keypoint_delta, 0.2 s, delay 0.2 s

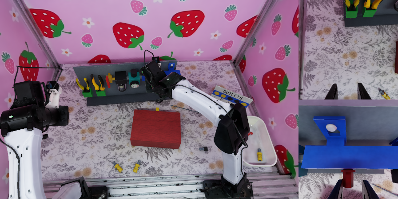R 36 679 540, -5 71 71, 100 -3 9, 30. L -319 611 325, -2 87 49, 100 1 4, 27. Camera 874, 1 84 55, 100 -1 0

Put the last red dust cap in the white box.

R497502506489496501498499503 L500500500504500500496500500
